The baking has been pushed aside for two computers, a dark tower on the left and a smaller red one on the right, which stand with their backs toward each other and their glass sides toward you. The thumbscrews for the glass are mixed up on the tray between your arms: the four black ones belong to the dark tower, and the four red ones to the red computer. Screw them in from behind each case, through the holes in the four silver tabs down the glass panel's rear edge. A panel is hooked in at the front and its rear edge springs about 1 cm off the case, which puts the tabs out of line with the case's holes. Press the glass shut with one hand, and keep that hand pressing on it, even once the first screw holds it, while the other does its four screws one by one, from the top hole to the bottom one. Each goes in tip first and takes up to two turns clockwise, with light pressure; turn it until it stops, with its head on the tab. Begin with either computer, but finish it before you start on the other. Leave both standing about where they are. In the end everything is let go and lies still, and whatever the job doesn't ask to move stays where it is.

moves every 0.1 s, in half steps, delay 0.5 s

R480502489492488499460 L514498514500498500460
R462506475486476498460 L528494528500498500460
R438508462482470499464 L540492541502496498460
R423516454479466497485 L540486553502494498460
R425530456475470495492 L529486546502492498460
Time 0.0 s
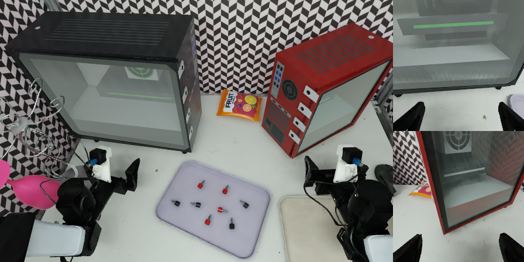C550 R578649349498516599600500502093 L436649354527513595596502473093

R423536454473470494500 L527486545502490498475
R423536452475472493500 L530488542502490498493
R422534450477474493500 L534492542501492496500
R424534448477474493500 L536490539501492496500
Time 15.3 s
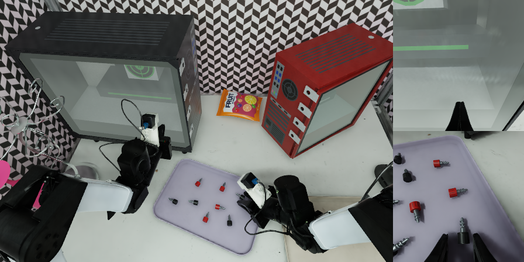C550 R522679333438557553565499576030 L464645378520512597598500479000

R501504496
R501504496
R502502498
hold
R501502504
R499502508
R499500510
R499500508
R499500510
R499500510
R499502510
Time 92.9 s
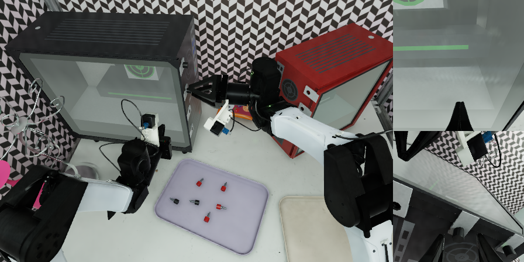C550 R489612380402498519492413451039 L464645378520512597598500479000

R490500503498500500494 L503500506
R490500503498500500490 L503498504
R493500505498498500493 L501498506
R493502505498498500491 L501498506
R491504505496498501494 L501498506
R490512503496498499483 L501498506
R488512502496498499485 L503500504
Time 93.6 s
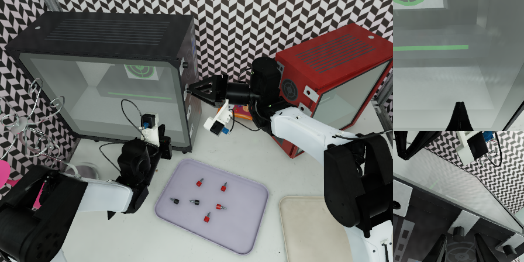C550 R489612381402498519492413451032 L464645378520512597598500479000

R488506500498496500494 L503500506
R486506500498496500495 L501500504
R486506500455494510494 L501500506
R486506498410494519494 L501500506
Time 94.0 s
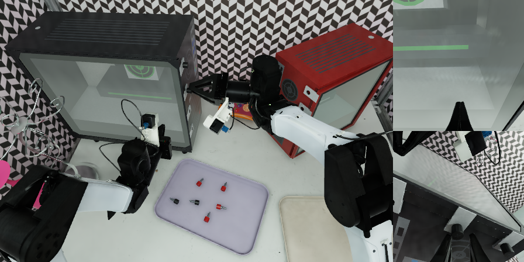C550 R489611381402498520492413451018 L464645378520512597598500479000

R486506498373492528490 L501500506
R486506498355492533490 L503500506
R485504496345490534490 L503500506
R485500496342490536490 L501500504
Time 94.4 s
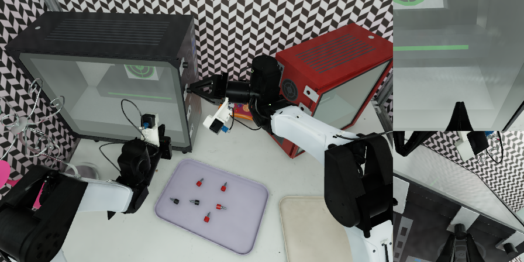C550 R489611382402498521491412453013 L464645378520512597598500479000

R487498496338492537490 L501498506
R487494496336492539490 L501498506
R487492496338492539490 L501500506
R488488498340494539490 L503500506
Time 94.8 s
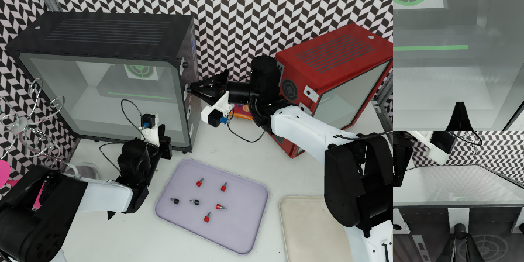C550 R489612382403499522502400508013 L464645378520511597598500479000

R488486500338496539490 L503500504
R488484502342498538490 L501500504
R488484504336498539490 L501500506
R489482508330500540490 L501500506
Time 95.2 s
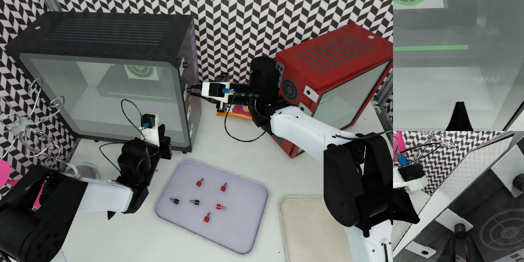C550 R489613382402501522516436575013 L464645378520511597598500479000

R491482511322502541490 L501500506
R492482515316504540490 L503498504
R492484517310506541490 L503500504
R493484519306508540490 L501500506
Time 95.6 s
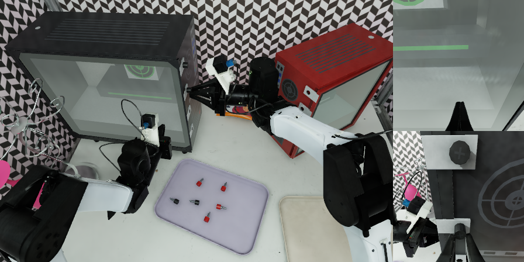C550 R489614381402502519519505598013 L464645378520511597598500479000

R493486523300510540490 L501498506
R494488527295512539490 L501500504
R494490531327514532490 L503500504
R495494535358516526500 L501498506
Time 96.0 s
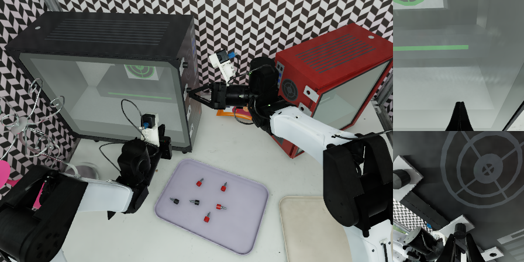C550 R488613379401502515512569571013 L464645378520511597598500479000

R495498537407518517529 L500498502
R495502539451522509536 L500500500
R497502539477522505523
R497504523488510504500
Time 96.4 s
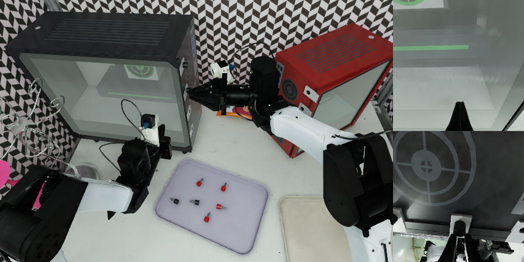C550 R488612377401501511501600505009 L464645378520511597598500479000

R496504513494504503500
R493504509
R495506505
R494510503
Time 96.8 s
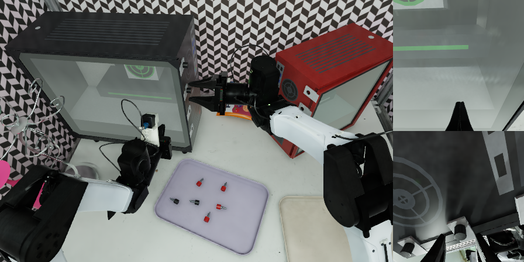C550 R488611380401500516493591458036 L464645378520511597598500479000

R494516503
R494516503
R494514501
R496510499
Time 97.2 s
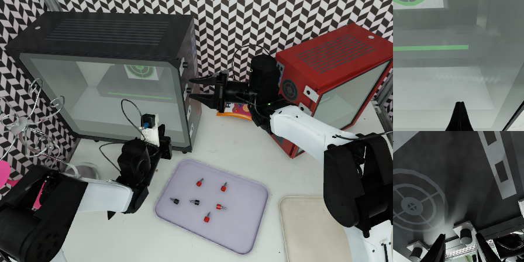C550 R488610382402500520490589455036 L464645378520511597598500479000

R497502496
hold
hold
hold
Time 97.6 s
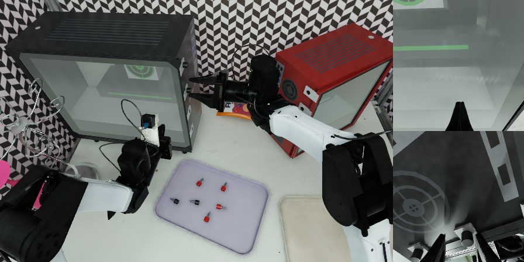C550 R488611382402499520490589455036 L464645378520511597598500479000

R502500498547500489508 L501498504
R502500498592502481508 L501500506
R502500498629502472500 L501500506
R504500497649502469500 L501500506
R523502493625500466495 L501498504
R545504488596500464495 L503500504
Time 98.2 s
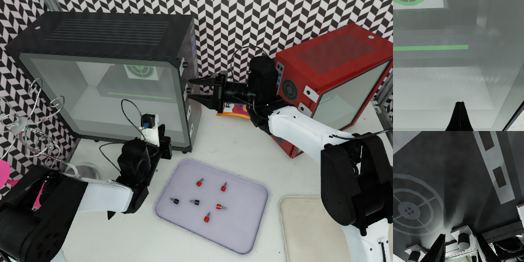C550 R488612382402499520491590457038 L464645378520511597598500479000

R556522468568500466500 L501500504
R563530445552500466500 L501500506
R554522442539498474500 L501500504
R538530440535496475500 L501500504
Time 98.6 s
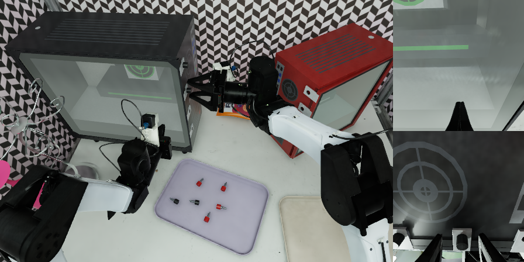C550 R488612382402499520502599511043 L464645378520511597598500479000

R523538436535494475500 L501500506
R519538437531496477500 L501500504
R515538435533496475500 L501500504
R509536432535496475500 L503500504
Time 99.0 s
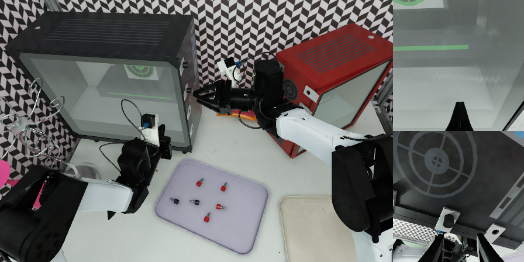C550 R493617378403508522517588544040 L464645378520511597598500479000

R505530437533496477500 L501500506
R505534435533494477500 L501500504
R507540434533494475500 L503500504
R508538440529494478500 L503500504
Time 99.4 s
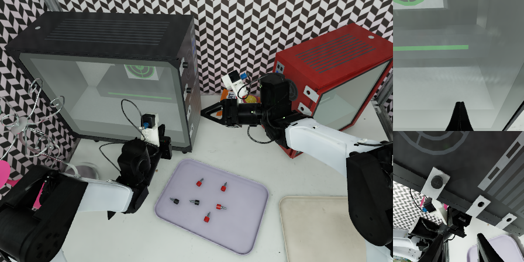C550 R497626370404517521526579556040 L464645378520511597598500479000

R505540439531494475500 L501500504
R505542437533492475500 L501500506
R506538441529494478500 L501500506
R504542439529492478500 L503500504
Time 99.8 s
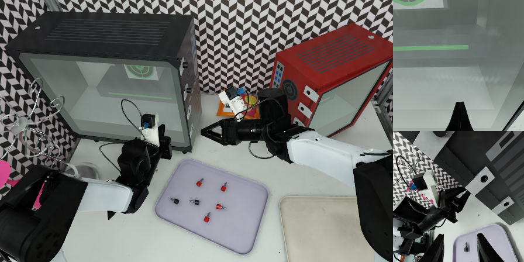C550 R497634361406525521533566568040 L464645378520511597598500479000

R504546441531490475500 L503500504
R505540447529492478500 L501500506
R505540447531490477500 L501500506
R504542445533488477500 L503500504
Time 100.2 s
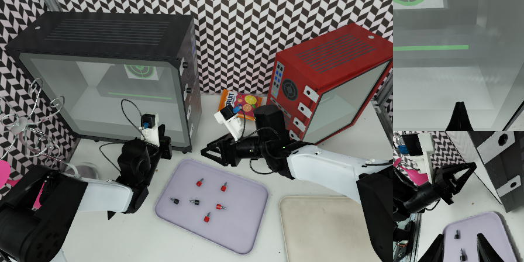C550 R496643352408533521537552577040 L464645378520511597598500479000

R503536451531490479500 L501500504
R500540458531488479500 L501500504
R499538466530488482500 L501500506
R500534472528490482500 L501500504
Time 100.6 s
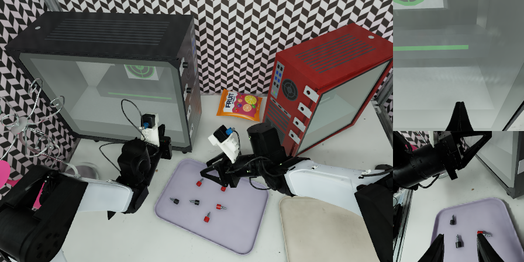C550 R495652342411542520537538584040 L464645378520511597598500479000

R503528477520492485500 L501498504
R502530486518492485500 L503498504
R503532492516492484500 L503500504
R503536490514492484500 L501500506
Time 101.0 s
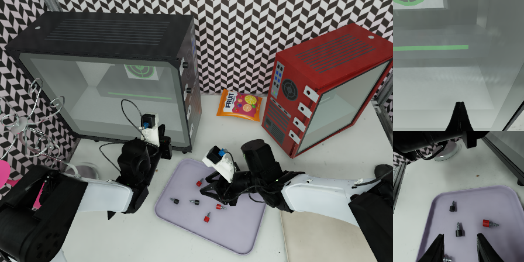C550 R494661335415549520535523591040 L464645378520511597598500479000

R503538490510492484500 L501500504
R503532492508492485500 L503498504
R503524494505494489500 L501500506
R501520494501496492500 L501498504
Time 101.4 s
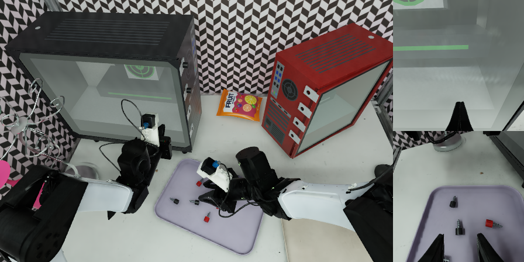C550 R493664332418552522531509595040 L464645378520511597598500479000

R499520494 L500498502
R499522496 L500500500
R499518496
R502510498
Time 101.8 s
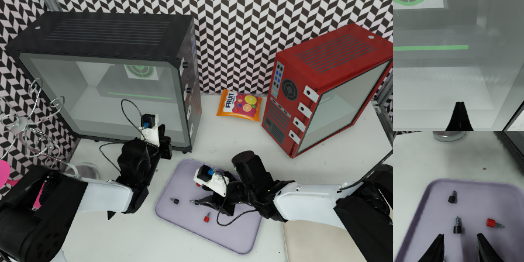C550 R492668331420556522527501596040 L464645378520511597598500479000

hold
hold
hold
hold
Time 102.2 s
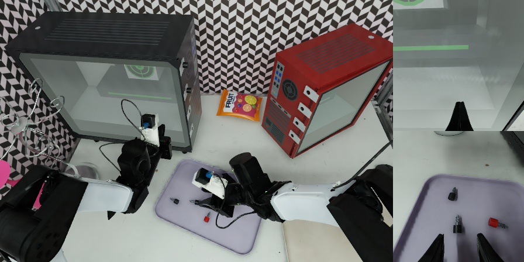C550 R492671331421558522526500597040 L464645378520511597598500479000

R492506497 L501500504
R482512499498502500500 L501500506
R478520499 L501498506
R480524499 L501498506
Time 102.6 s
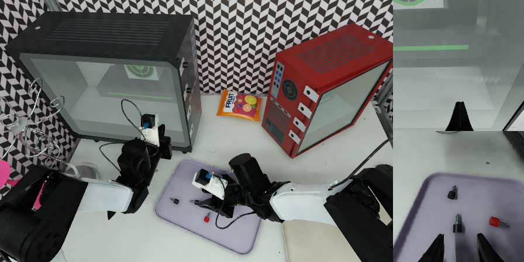C550 R492672331421558521526500597040 L464645378520511597598500479000

R486518502498506500500 L501498506
R491512505498506500500 L501500506
R493510505498506502500 L501498506
R495514505498506502500 L501498506
R496516503 L501498506
R498516500 L501498504
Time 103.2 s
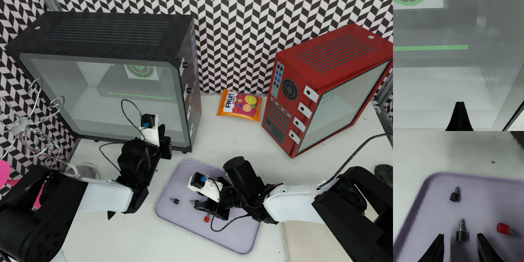C550 R488675330422559521525499597040 L464645378520511597598500479000

R500514500 L500500500
R502512500
R502508498
R502506498
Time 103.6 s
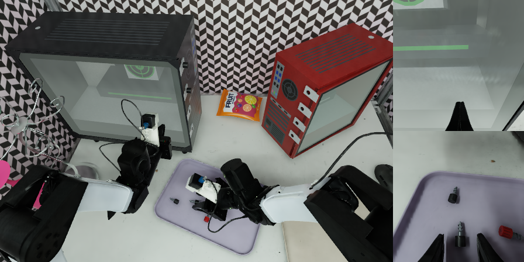C550 R487677331422558522526499596040 L464645378520511597598500479000

R504506497
R504506497
R503506495
R503506495
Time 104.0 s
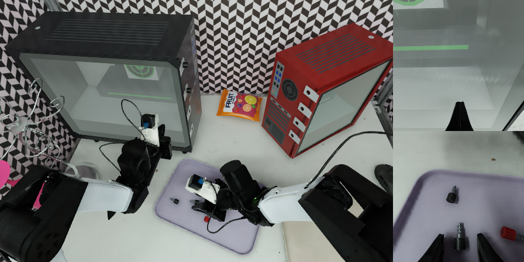C550 R487679332422558523527498596040 L464645378520511597598500479000

R503506495
R503508495
R503506495
R503506495
R503504495
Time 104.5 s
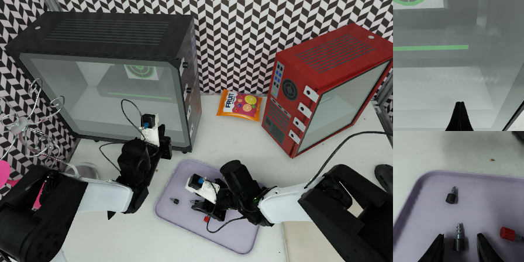C550 R487678332422558523528499596040 L464645378520511597598500479000

R502504498
hold
hold
hold
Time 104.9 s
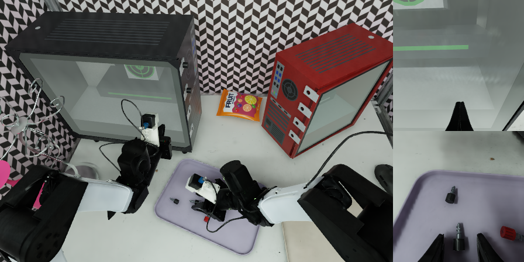C550 R487679332422558523528500596040 L464645378520511597598500479000

R500500500500500500469
R500500500500500500469
R500500500500500500485
hold
hold
